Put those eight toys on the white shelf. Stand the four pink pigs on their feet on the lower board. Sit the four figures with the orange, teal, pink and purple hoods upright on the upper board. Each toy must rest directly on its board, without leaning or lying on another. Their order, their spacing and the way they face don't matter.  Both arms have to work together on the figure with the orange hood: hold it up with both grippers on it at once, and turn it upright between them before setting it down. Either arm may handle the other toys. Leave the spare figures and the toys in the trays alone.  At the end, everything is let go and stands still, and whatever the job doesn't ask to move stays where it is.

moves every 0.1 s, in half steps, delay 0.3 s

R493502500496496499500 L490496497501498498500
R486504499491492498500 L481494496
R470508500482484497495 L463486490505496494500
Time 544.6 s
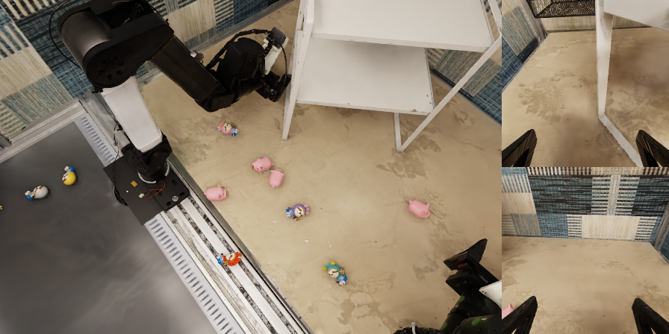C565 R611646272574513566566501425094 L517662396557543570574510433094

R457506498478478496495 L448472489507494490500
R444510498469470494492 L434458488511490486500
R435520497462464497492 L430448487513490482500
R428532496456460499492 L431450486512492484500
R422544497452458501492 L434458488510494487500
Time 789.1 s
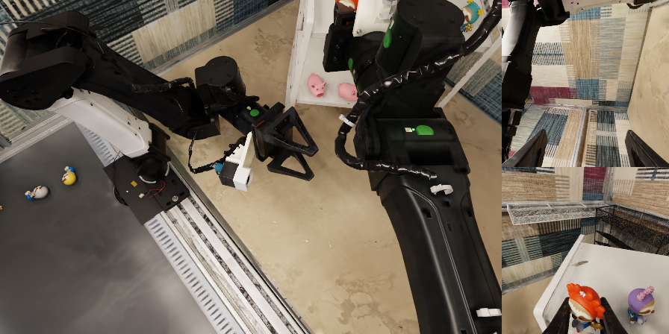C565 R534582352492514599600496508029 L523616304568487428510599492073

R512462504513508502500
R512466504513508502500
R512470504513508502500
R510472503513506502500
R509472502512506501500
R509474502510506503500
R509476502510506503500
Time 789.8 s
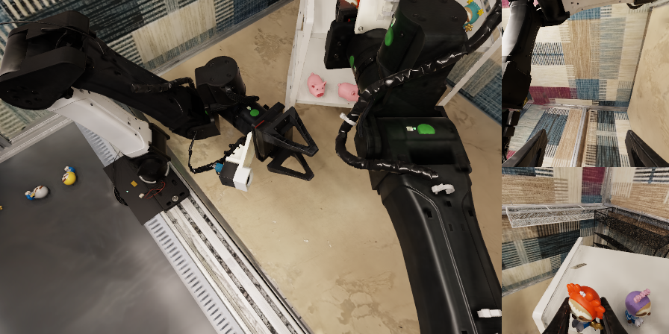C565 R535580352493512599600496507029 L523616304568487428510599492073

R506476502510504503500
R506476502510504503500
R506476502510504503500
R506476502510504503500
R506476502510504503500
R506478502509504502500
R504484501507504500500
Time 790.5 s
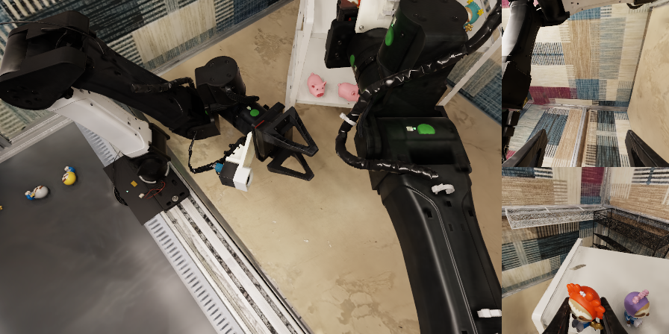C565 R535580352494512599600497507029 L523616304568487428510599492073

R504490501
R503494500
R500496500
hold
hold
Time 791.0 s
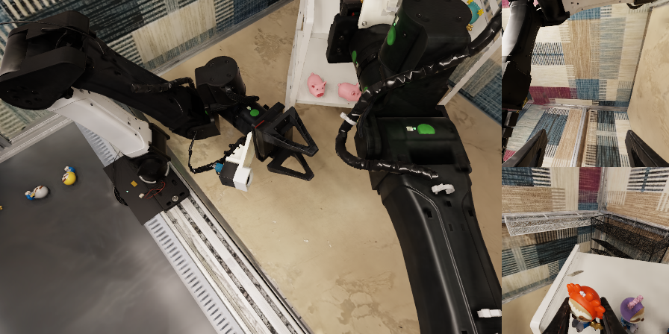C565 R536577352495508600600497505029 L523616304568487428510599492073

hold
R498520513496500499500
R498536523493500500500
R496538525492498501500
R496540525492498501500
R496528519494498501500
R495518516496498502500
R496512512
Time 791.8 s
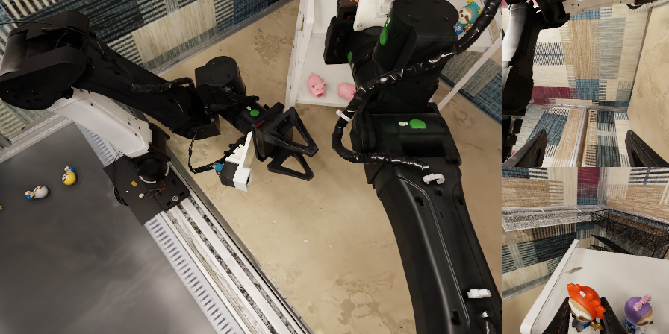C565 R536584356496512599600498505029 L523616304568487428510599492073

R496510512
R494510511497498500500
R494510511
R494512511
R496514509497498500500
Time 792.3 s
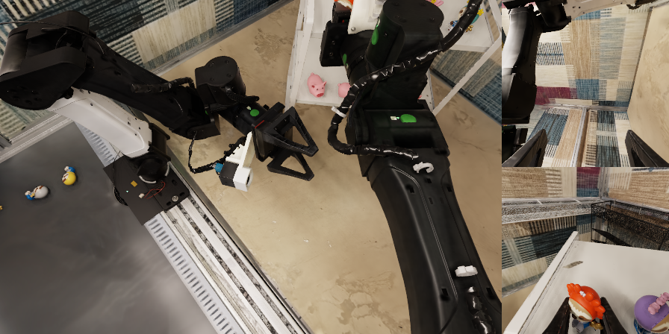C565 R536587359496514599600498505029 L523616304568487428510599492073

R494516511
R494516508
R494518505
R495518504493498500500
R495516504493498500500
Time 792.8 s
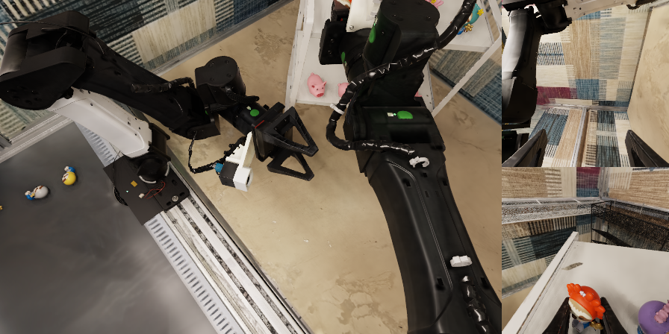C565 R536588360496513599600498505029 L523616304568487428510599492073

R495516504493498500500
R494518501493498500500
R496518499493498500500
R496518499493498500500
R496518499493498500500
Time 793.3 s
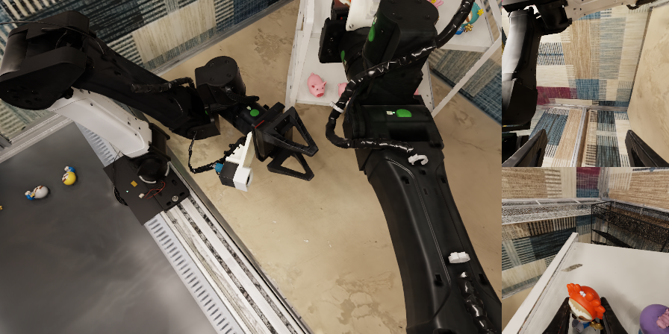C565 R536588361496513599600498505029 L523616304568487428510599492073

R496518499493498500500
R496518499493498500500
R496516499493498500500
R496516499493498500500
R496516499493498500500
R496516499493498500500
R496516499494498501500
R496516499
R497516500
R497516500
R497516500
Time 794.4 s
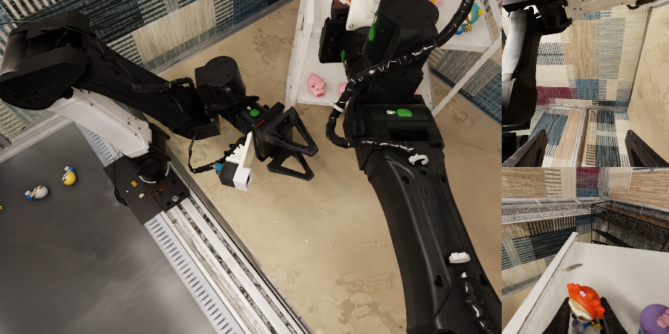C565 R536588361496514599600499505029 L523616304568487428510599492073

R497516500
R497516500
R497516500
R497516500
R497516500
R497514500496500499514
R497516500496500499511
R497512500496500499506
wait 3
R500498490
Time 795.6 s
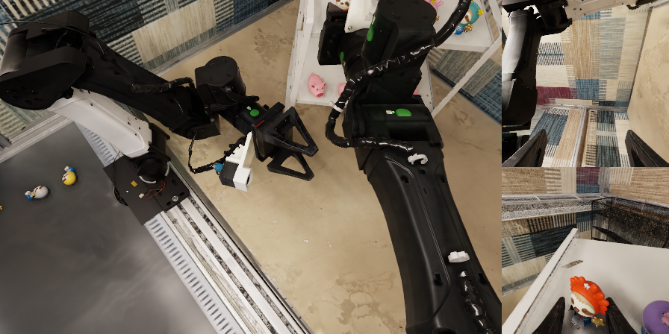C565 R536589361496516599600499505040 L523616304568487428510599492073

R500492480
R502484461
R503476440501500498500
R504464418
R506450412
R506440422510502500500
R505430429513502500500
R507430438514502501500
R507434443514502501500
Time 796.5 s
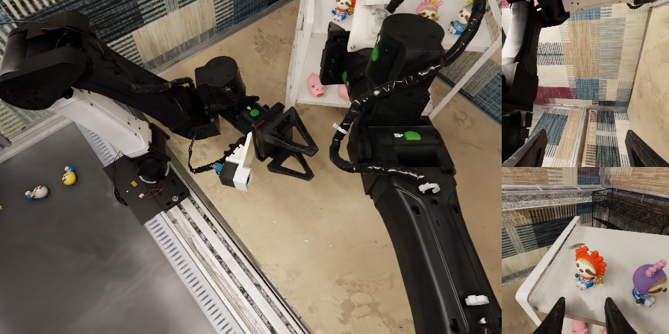C565 R536590350495521598600498505040 L523616304568487428510599492073

R508438449514500501500
R507442458514500501500
R508444463514502501500
R508446463514502501500
R508446463514502501500
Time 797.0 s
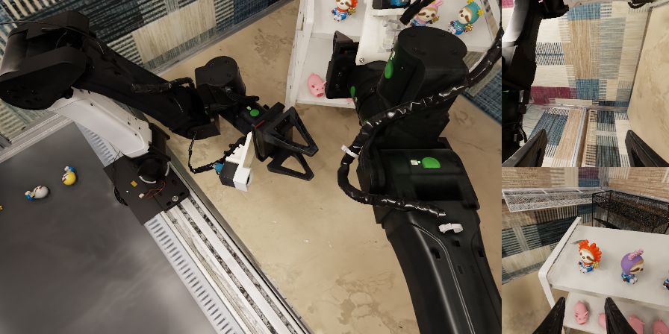C565 R536586342495521598600499505040 L523616304568487428510599492073

R509442462516502499500
R509440462516502499500
R510442467516502499500
R508448473516502499500
R508452479514502501500
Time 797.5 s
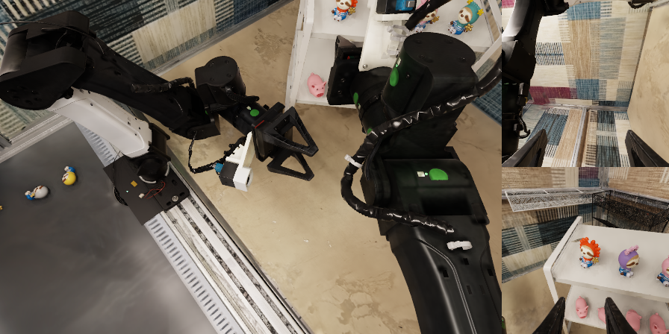C565 R536585339495521598600499505040 L523616304568487428510599492073

R509456482514502501500
R509452482516502499500
R509452482516502499500
R509452482516502499500
R509452482516502499500
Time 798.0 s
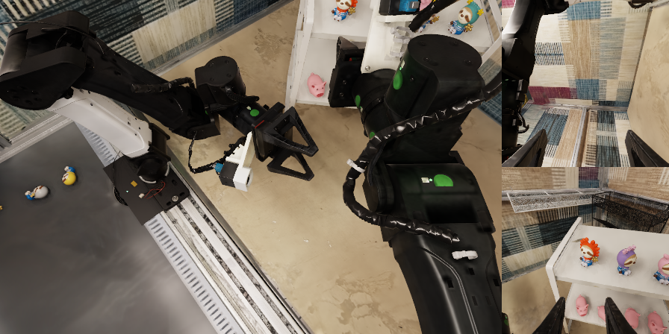C565 R536585338495521598600499505040 L523616304568487428510599492073

R509452482516502499500
R508452483516502499500
R506460489513500500500
R502474497510500500500
R502488501
R502490504
R500490503
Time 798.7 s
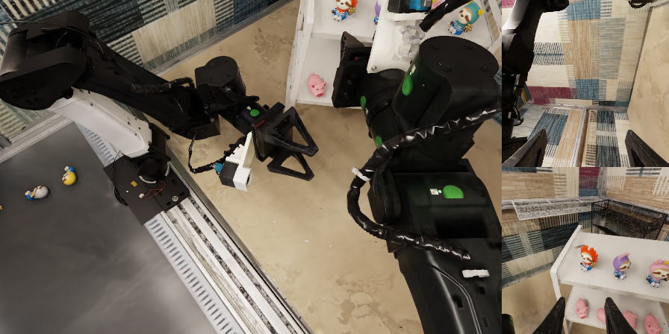C565 R536580335495517598600499505040 L523616304568487428510599492073

R500490503
R500490503
R502490504
R502490504
R500492503
R500494503
R502494501
R502494501
R500496503
